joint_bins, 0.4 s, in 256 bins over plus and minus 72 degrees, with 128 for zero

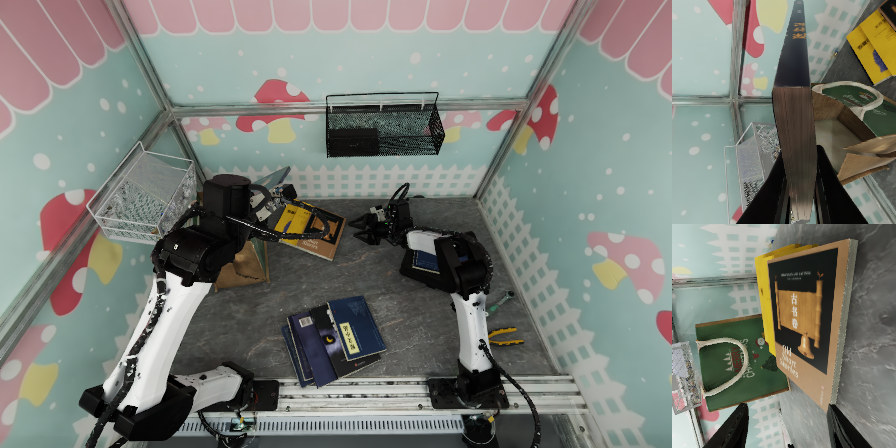R joints 16 132 88 12 -51 66, 505 -22 92, 29 89 -35, -14 -32 -94, 54. L joints -25 71 99 -56 -25 56, 322 238 429, 89 7 -45, -38 -41 -83, 13. Camera -129 47 890, 64 0 -77, -1 -100 0

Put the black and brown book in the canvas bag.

130 136 130 135 129 129 147 165 134 147 107 150 132 0
